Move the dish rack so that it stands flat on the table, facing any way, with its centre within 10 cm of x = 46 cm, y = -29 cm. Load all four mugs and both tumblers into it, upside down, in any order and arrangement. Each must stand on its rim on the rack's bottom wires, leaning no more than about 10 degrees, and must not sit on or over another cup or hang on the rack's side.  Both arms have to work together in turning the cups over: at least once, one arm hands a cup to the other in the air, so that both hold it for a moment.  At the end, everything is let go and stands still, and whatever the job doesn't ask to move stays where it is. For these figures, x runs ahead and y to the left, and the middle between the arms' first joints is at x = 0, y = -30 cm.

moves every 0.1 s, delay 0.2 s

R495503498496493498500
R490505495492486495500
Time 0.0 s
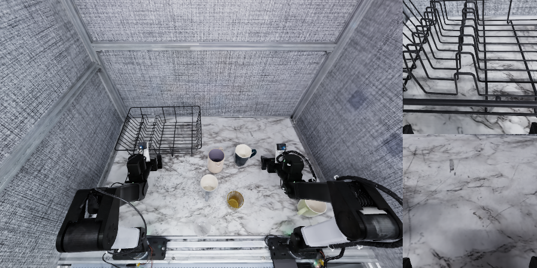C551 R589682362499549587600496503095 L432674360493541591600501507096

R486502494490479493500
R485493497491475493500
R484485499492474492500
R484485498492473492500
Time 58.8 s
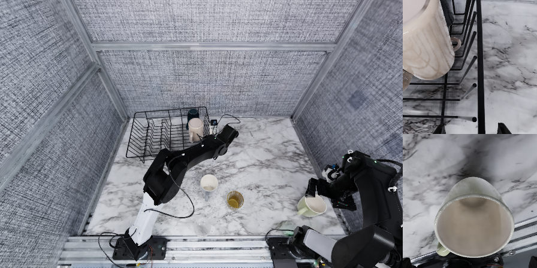C551 R615666301499600498592500460095 L511672382487566574599502515034

L502495505501500497488
L507496500501499496488
L513496496500499497488
L522495491500499497490
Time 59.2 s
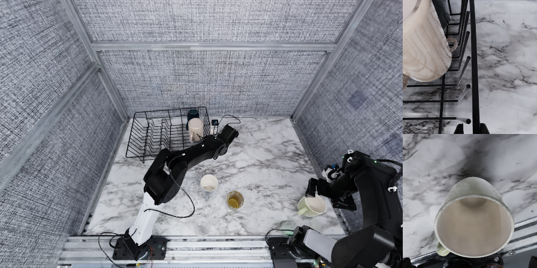C551 R615666301499600498592500460095 L511672382488566574599504512013

L532495485500500497490
L542495478500501496490
L551495473500503495490
L545495478500503493490
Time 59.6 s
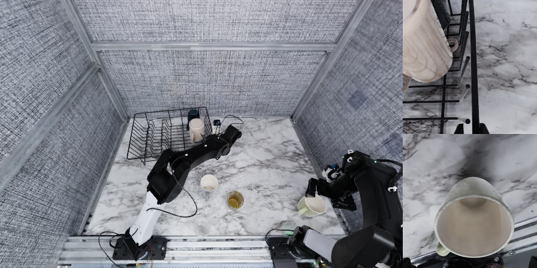C551 R615666301499600498592500460095 L514672381485566574599508513013

L548496478500504492490
L549496479500503491490
L542496485500503490490
L548496481500504490490
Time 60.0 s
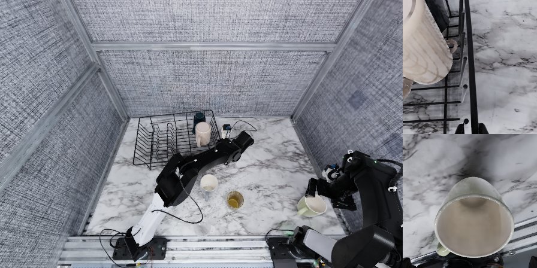C551 R615666301499600498592500460095 L524672374484565574599512511012

L553497477499505490490
L548496481499504489490
L552496478499505489490
L552496478499506488490
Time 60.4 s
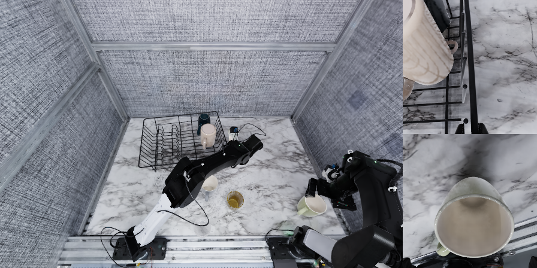C551 R615666301499600498592500460095 L531672371483564575598514511012

L548496481499505487490
L546496483499505487490
L543495485499505486490
L540495487499504486490
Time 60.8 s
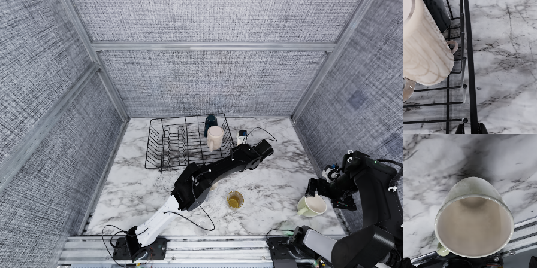C551 R615666301499600498592500460095 L540672366484564575599515508011

L539495488499504485490
L538494488499504485490
L536494489499504485490
L536494489499504484490
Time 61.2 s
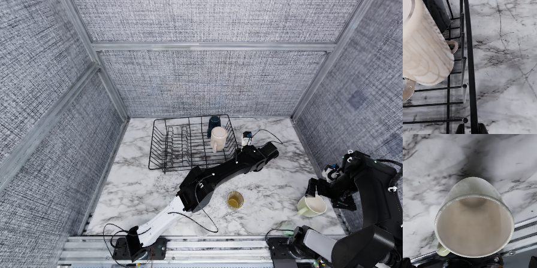C551 R615666301499600498592500460095 L544672365485564576599516507011

L536494489500504484490
L536494489500504484490
L535494489500504484490
L536493490500504483490
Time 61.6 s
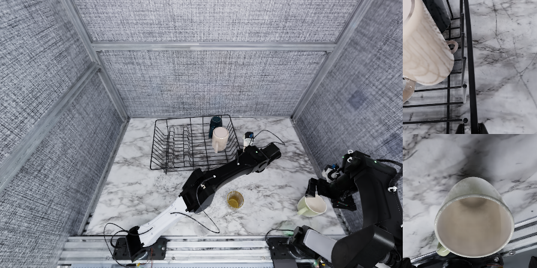C551 R615666301499600498592500460095 L546672364485564576599516506011

L536493490500504483490
L535493491500504483490
L533493492500504483490
L532493492500504483490
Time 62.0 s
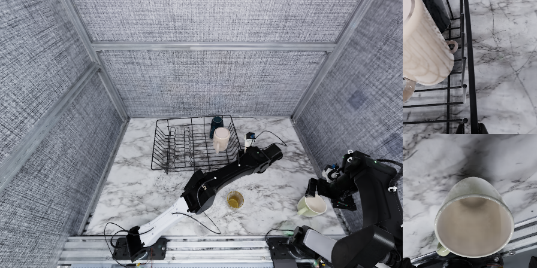C551 R615666301499600498592500460095 L547672363486564576599516506011

L532493492500504483490
L532493492500504483540
L531493493500504483540
L525493494500504487534
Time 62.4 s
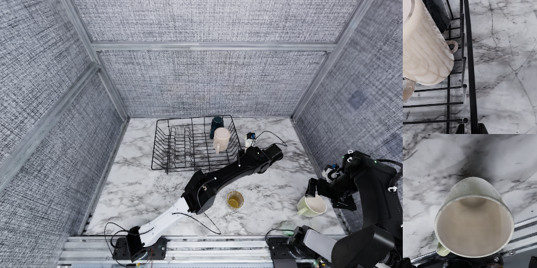C551 R615666301499600498592500460095 L548672363487564576599514505017

L508494498499502496507
L499494500
L494494501
L492498503500500504500
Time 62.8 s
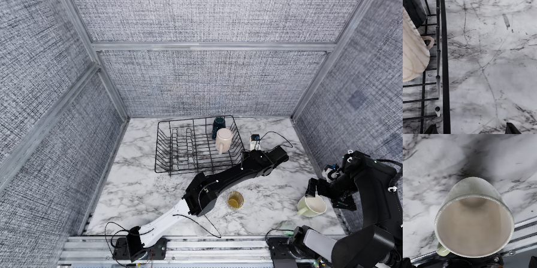C551 R615666301499600498592500460095 L557671360499565576600498502056

L491500503500499505500
L491500503501499505500
L491500503501499504500
L491506504500499505500
